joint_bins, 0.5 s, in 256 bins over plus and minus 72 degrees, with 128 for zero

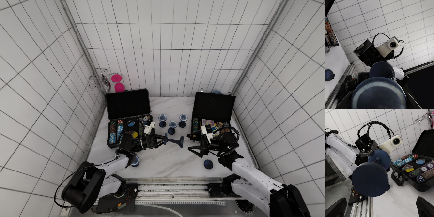R joints 19 55 18 41 -64 25, 183 -81 253, 12 99 2, 93 -11 -35, 92. L joints -26 70 18 66 57 -85, 195 50 259, 10 -99 13, -31 10 95, 61. Camera -122 66 892, 64 -1 -77, -1 -100 0

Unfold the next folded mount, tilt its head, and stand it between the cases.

118 120 129 115 130 125 255 132 119 159 40 133 183 55
